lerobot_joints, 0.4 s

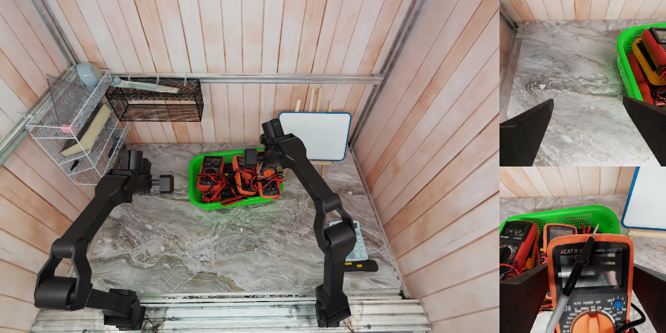R joints 21 111 110 -54 1 17, 465 -126 216, 53 19 -82, 11 -98 -16, 76. L joints -5 85 70 -39 -3 -4, 391 281 184, 60 1 -80, 0 -100 -1, 85. Camera -116 -59 907, 63 -1 -78, -1 -100 0
{"right_j1.pos": 21.3, "right_j2.pos": 111.2, "right_j3.pos": 109.6, "right_j4.pos": -53.9, "right_j5.pos": 0.8, "right_j6.pos": 17.5, "right_grip.pos": 89, "left_j1.pos": -4.7, "left_j2.pos": 84.9, "left_j3.pos": 70.4, "left_j4.pos": -38.8, "left_j5.pos": -3.2, "left_j6.pos": -3.9, "left_grip.pos": 99}

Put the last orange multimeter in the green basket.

{"right_j1.pos": 19.8, "right_j2.pos": 115.5, "right_j3.pos": 115.9, "right_j4.pos": -53.9, "right_j5.pos": -0.6, "right_j6.pos": 16.9, "right_grip.pos": 42, "left_j1.pos": -3.7, "left_j2.pos": 83.8, "left_j3.pos": 69.0, "left_j4.pos": -38.0, "left_j5.pos": -2.7, "left_j6.pos": -2.5, "left_grip.pos": 100}
